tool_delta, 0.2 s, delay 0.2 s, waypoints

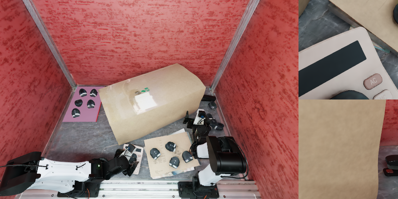R 289 736 497, 13 5 99, 99 2 -13, 91. L -90 825 265, 48 67 57, 76 0 -65, 82. Camera 878, 1 77 64, 100 -1 0

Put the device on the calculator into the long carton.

R500500500500500500501 L492499504499499502499
